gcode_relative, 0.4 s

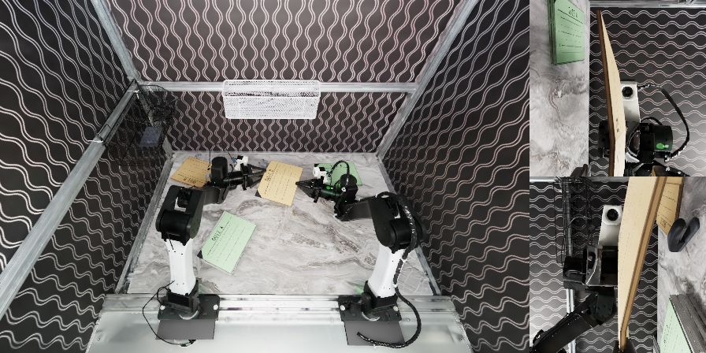R 410 -84 172, 34 94 -1, -3 0 -100, 3. L 458 62 176, 29 -95 -9, 5 -8 100, 38. Camera -118 53 879, 63 0 -78, 0 -100 0

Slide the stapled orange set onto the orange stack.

T1 G91 G1 X0.0 Y0.0 Z0.5 A0.0 B-0.2 C0.0 S0.2
T2 G91 G1 X-0.5 Y-1.2 Z0.3 A0.0 B-0.5 C0.0 S30.0
